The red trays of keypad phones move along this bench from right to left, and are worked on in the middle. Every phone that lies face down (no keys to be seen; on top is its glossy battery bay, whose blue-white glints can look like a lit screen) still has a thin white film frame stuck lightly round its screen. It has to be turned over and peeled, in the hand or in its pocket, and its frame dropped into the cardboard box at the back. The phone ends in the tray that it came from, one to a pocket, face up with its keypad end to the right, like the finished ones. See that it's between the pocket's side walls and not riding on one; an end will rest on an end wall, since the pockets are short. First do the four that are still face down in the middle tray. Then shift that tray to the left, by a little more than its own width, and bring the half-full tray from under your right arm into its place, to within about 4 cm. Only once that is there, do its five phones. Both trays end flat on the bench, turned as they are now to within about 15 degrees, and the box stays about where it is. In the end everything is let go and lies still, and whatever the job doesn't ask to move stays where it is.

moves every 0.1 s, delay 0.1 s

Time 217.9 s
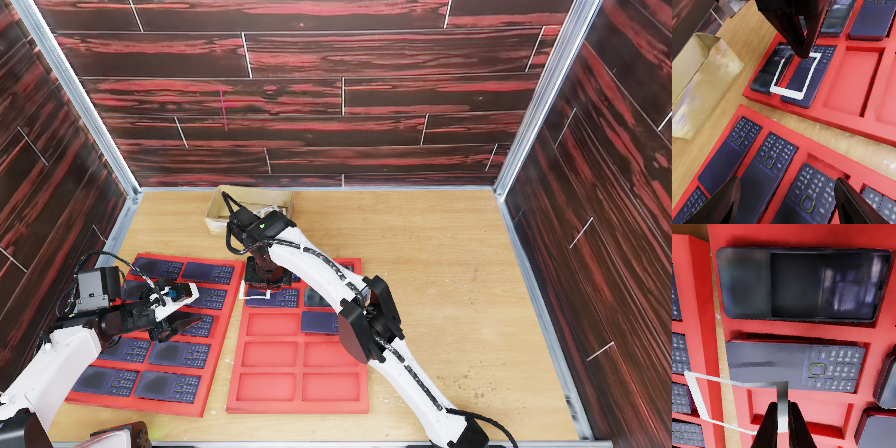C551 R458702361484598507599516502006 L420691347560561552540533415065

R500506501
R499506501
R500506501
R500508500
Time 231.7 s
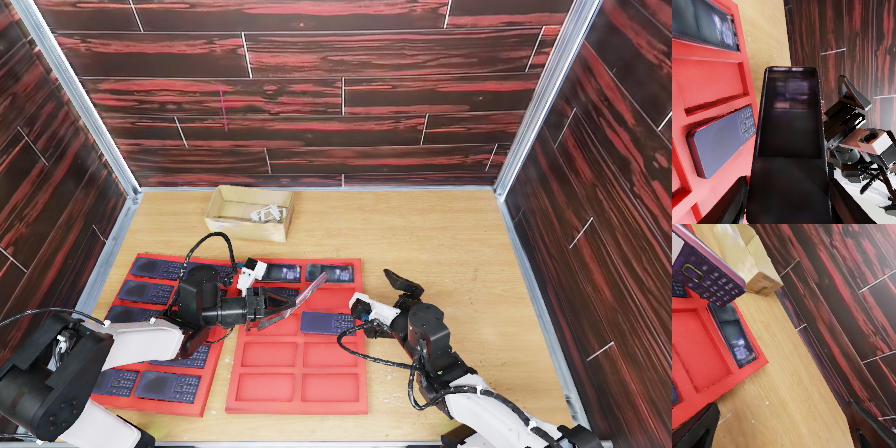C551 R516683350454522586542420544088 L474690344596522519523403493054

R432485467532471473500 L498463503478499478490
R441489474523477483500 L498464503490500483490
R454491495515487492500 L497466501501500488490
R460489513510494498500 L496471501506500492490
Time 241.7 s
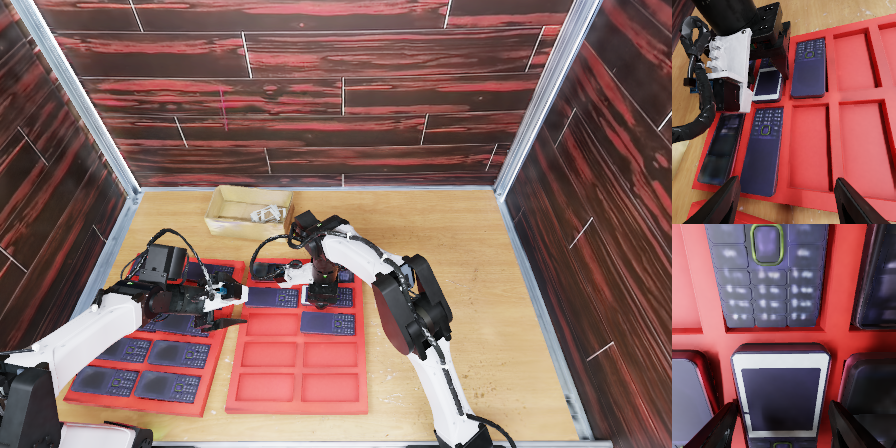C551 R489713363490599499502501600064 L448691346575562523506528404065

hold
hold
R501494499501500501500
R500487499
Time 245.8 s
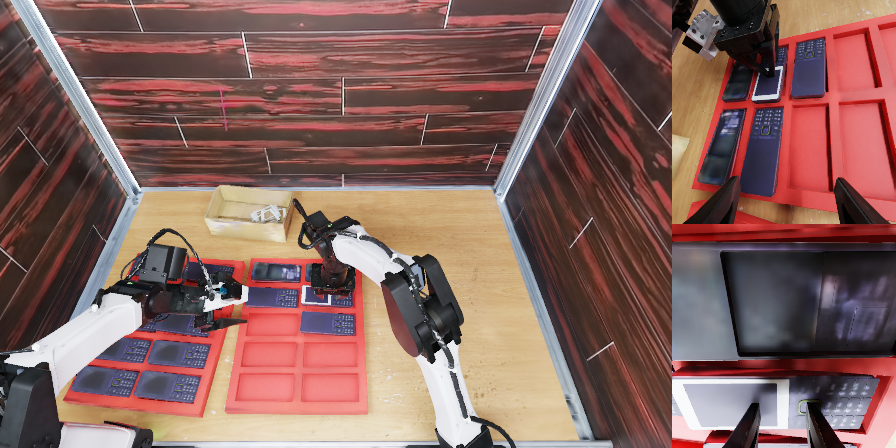C551 R493713362489599499599511499030 L448691346575562523506528404065

R499505501
R499505501
R499505501
R499505501
R499505501
R499505501499500499470
R499505501499500499470
R500506500499500499488
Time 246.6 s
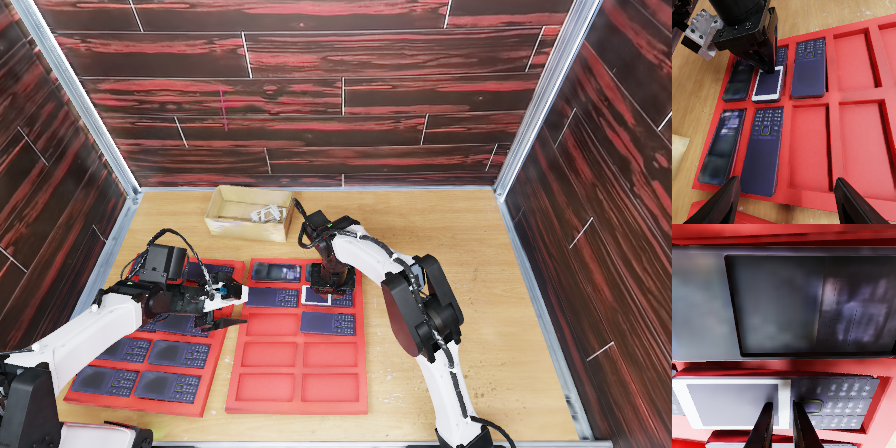C551 R493712362489599499599511499009 L448691346575562523506528404065

R500506499499500499495
R500506499499500499495
R500506499499500499495
R500506499
R500505499
R500501499500499500495
R499497499
R497488498503499502495
R496479497505498503495
R495472497506498504495
R495465497507498505494
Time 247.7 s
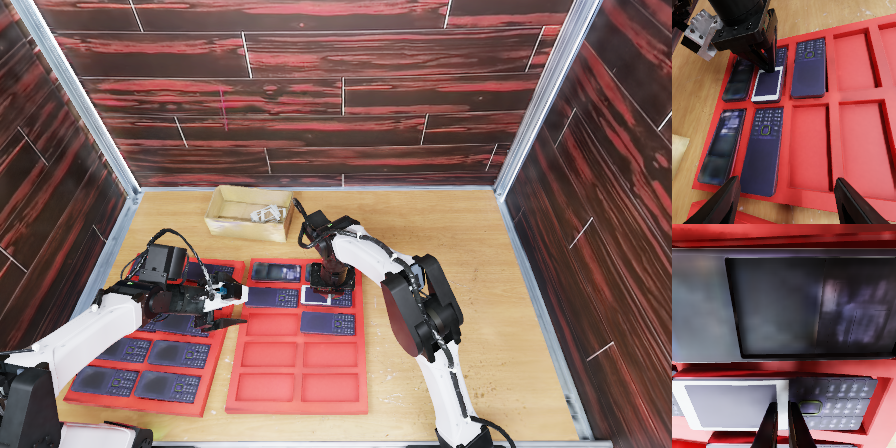C551 R493712362489599500599511499006 L448691346575562523506528404065

R495458498509498506494
R495453498510498506495
R495441498513498508495
R496433498515498510495
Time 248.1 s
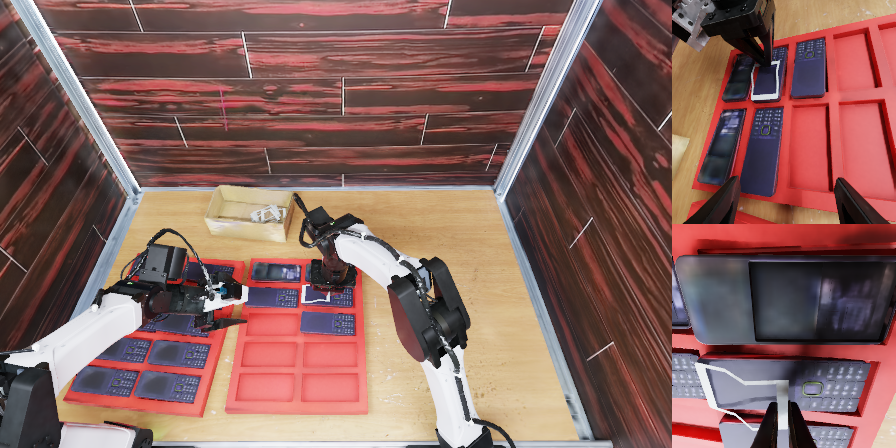C551 R493707362486599504599514500006 L448691346575562523506528404065

R495423502521497513494
R493416506526494515495
R483419525535490516495
R474425542543485516494
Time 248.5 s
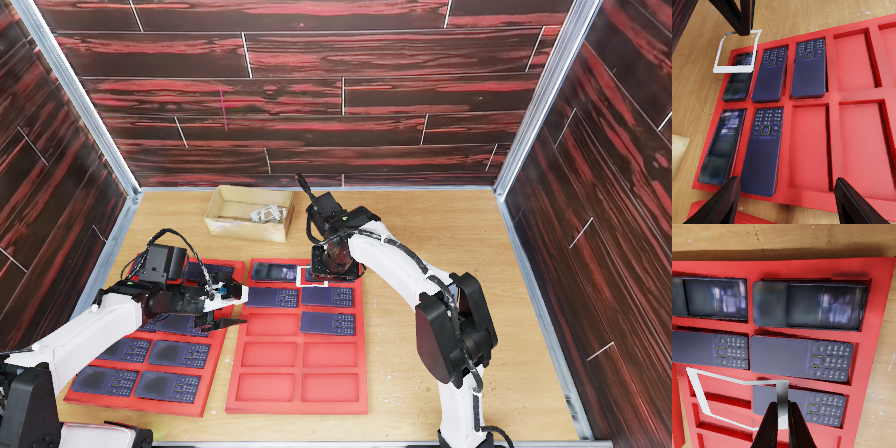C551 R492689363475595520597525505006 L448691346575562523506528404065

R464443561547483513495
R458456573549483510495
R453463582551484508494
R451470586552485505495
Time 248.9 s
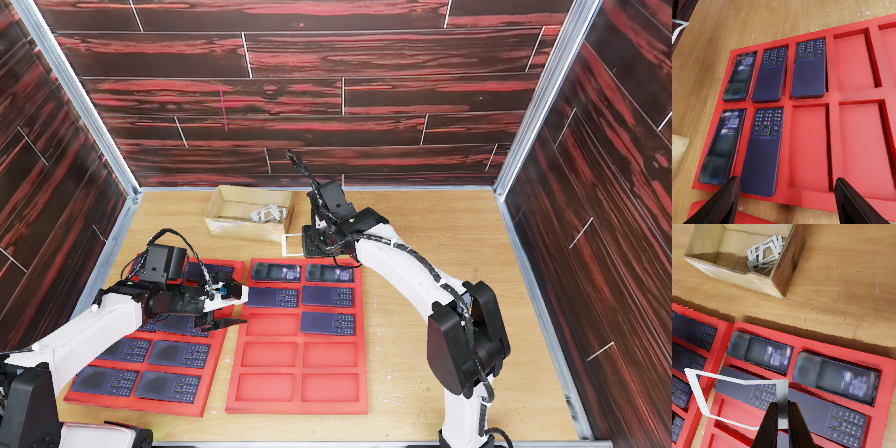C551 R482678379459577548591530529006 L448691346575562523506528404065

R452472587552488504494
R452464587554490504495
R452450587553493507495
R452440585552496510495
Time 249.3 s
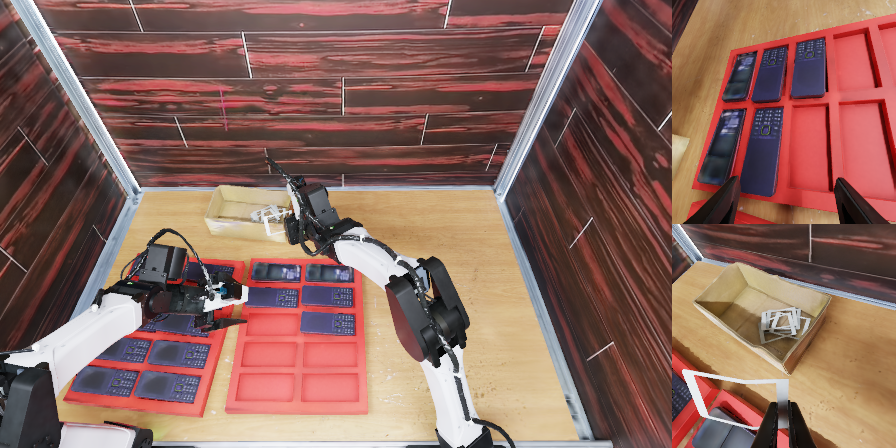C551 R468686404451556567586515549006 L448691346575562523506528404065

R458439574544498512495
R465443563537500512495
R478458541525501509495
R489470524517501506495
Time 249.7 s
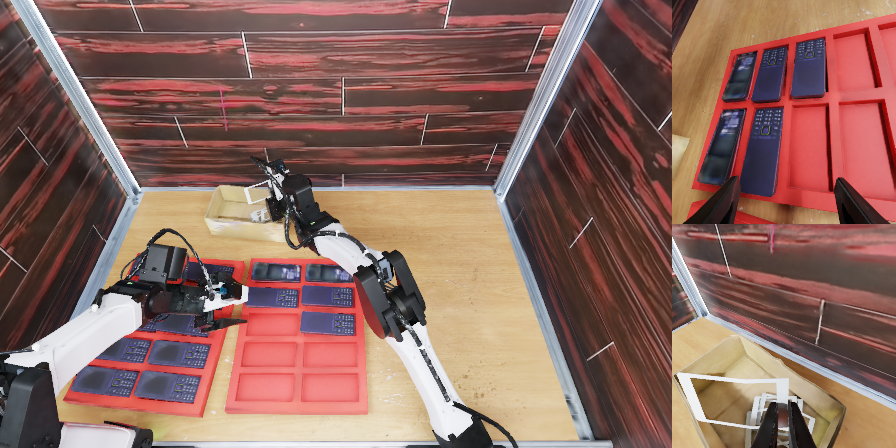C551 R454682427445525580583504556006 L448691346575562523506528404065

R498488510509501502495
R500497505506501500495
R501498504505501500495
R501498503504501499495
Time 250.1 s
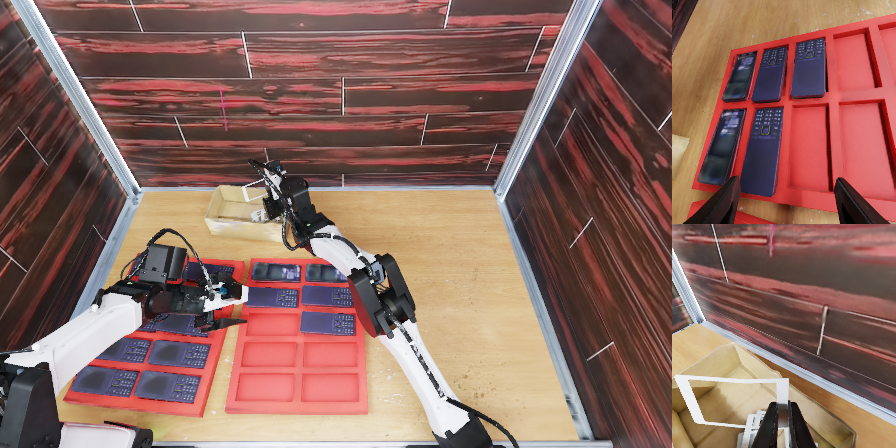C551 R452687430445523580583503556006 L448691346575562523506528404065

R502493503504501500495
R502488503505501500495
R502485502505501501494
R502484503505501501495
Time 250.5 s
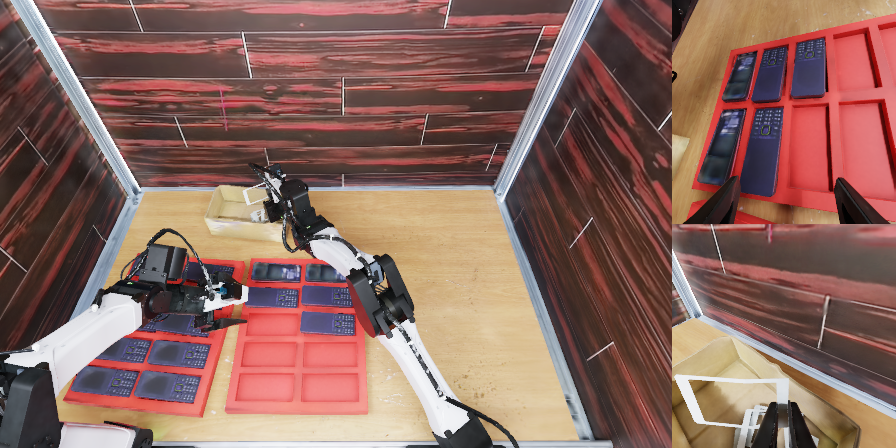C551 R452689431445524580583503556006 L448691346575562523506528404065

R502484503505501501495
R502483503506501501495
R501484502505501501495
R501485502505500501495
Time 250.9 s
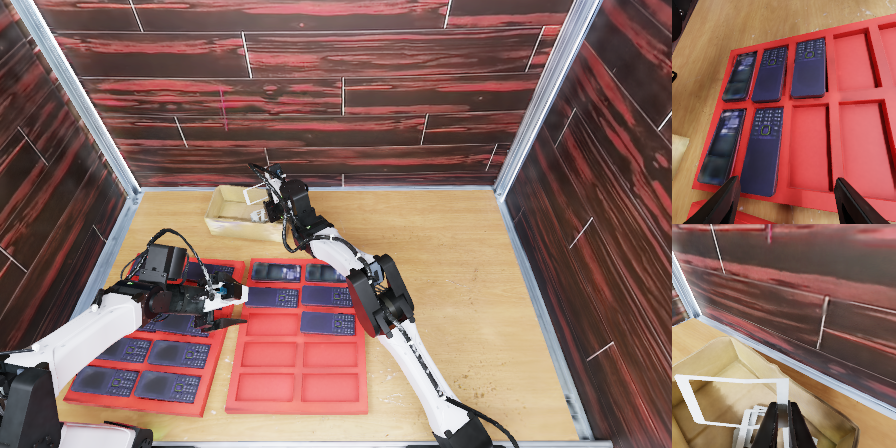C551 R452689431446523581583502555006 L448691346575562523506528404065

R501488501503500501495
R501490501
R501492500
R500493500
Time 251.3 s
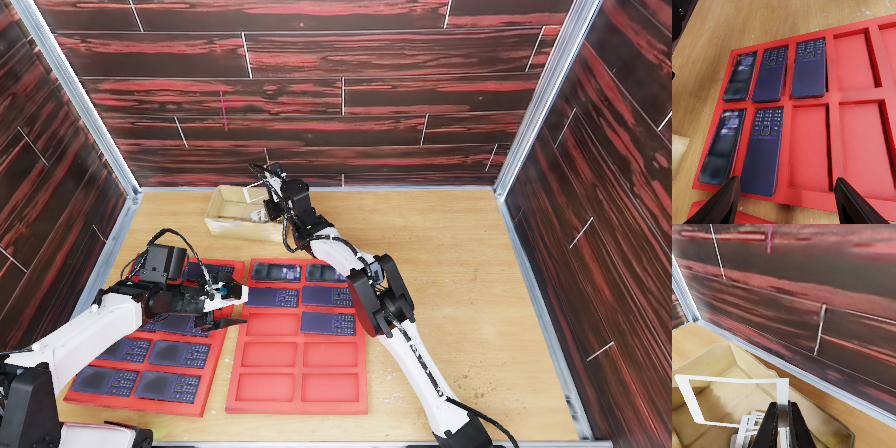C551 R452688431446521581583501555006 L448691346575562523506528404065

R500493499
R500493499
R499494499
R499494499
R500494499
R500494499
R499494499
R500494499
R500495499
R500495499
R500496500
hold
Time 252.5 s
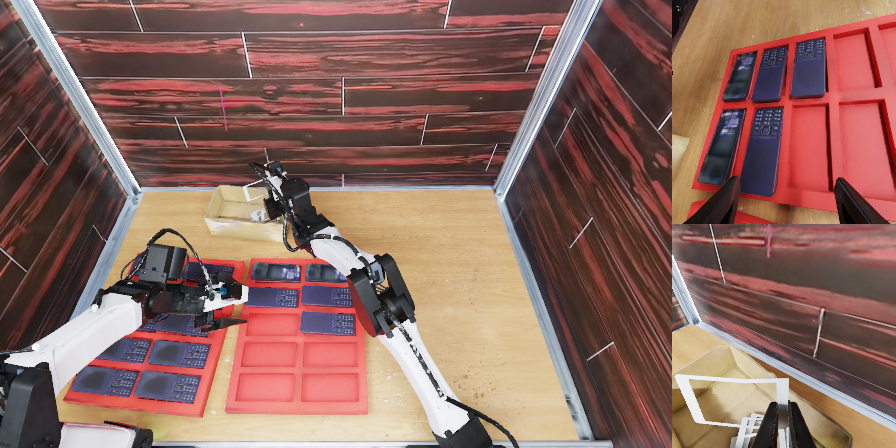C551 R452686431446520582583501555006 L448691346575562523506528404065

hold
R500502500
R500502500
R500502500500500500540
R500502500500500500540
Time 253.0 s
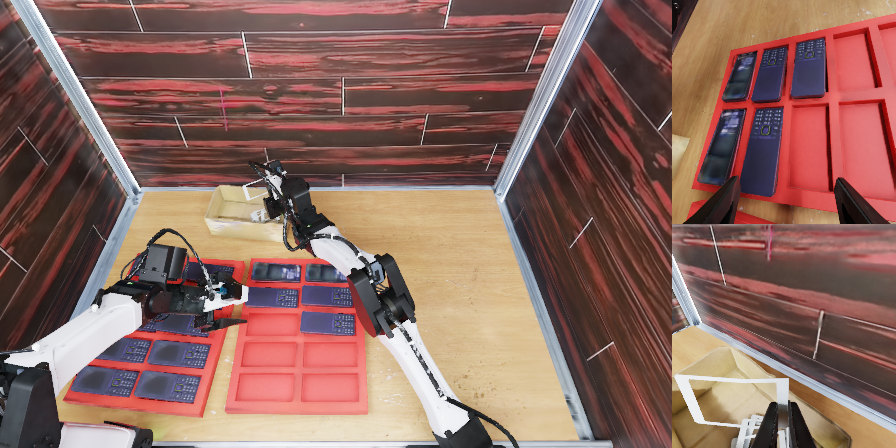C551 R452686431446520582583501555012 L448691346575562523506528404065

R500502500500500500540
R500502500500500500540
R500502500500500500538
R500502500500500500519
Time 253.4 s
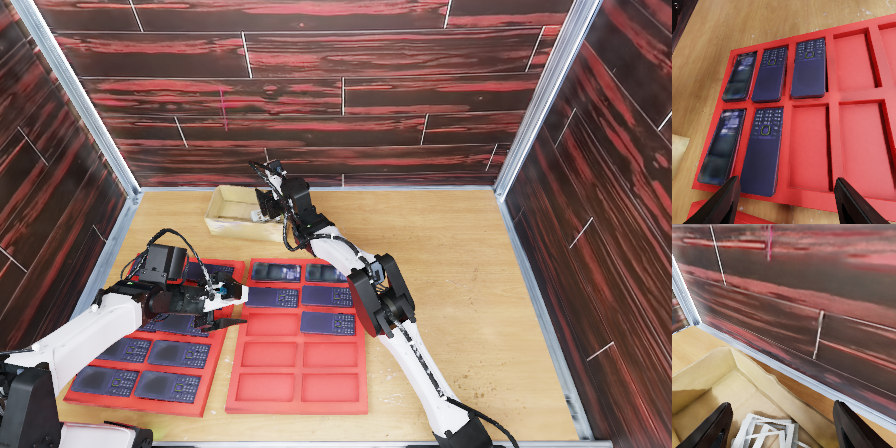C551 R452686431446520582583501555078 L448691346575562523506528404065

hold
hold
hold
hold
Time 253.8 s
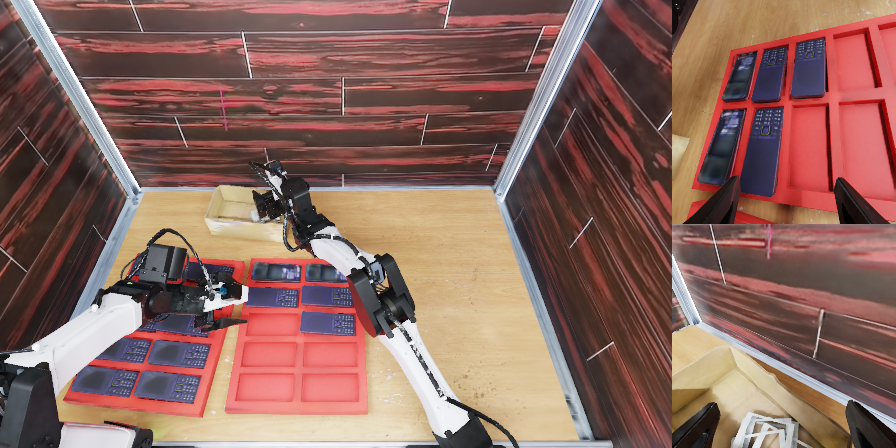C551 R453686431446520582583501555088 L448691346575562523506528404065

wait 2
R500499500
R500497500
R500486500502500501500
R501474500503500502500
R511469492501501501500 L500505512495501502500
R520465484499501499500 L500510523490502503500
R541471469494503496500 L500518547485503504500
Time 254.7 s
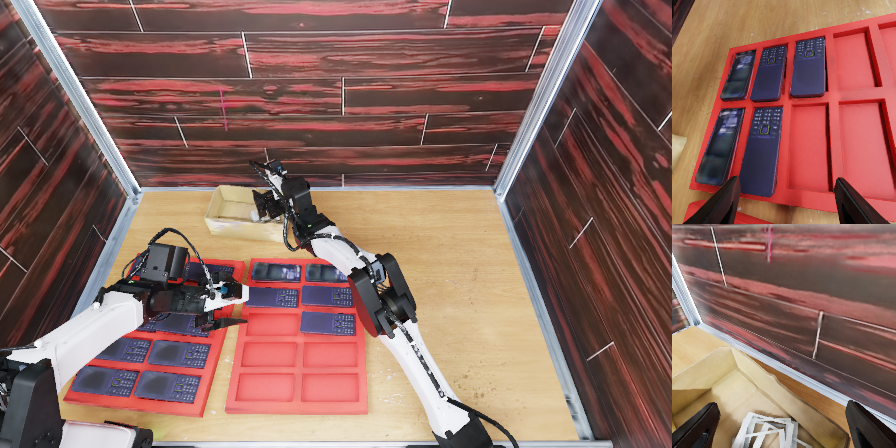C551 R454684430446521582584501555088 L449692347574564521506525403065

R556478459491504495500 L498523563484504504500
R567490452490505494500 L497526569487504503500
R570497451490506494500 L497527565489505502500
R569504450491506495500 L497518543493504501500
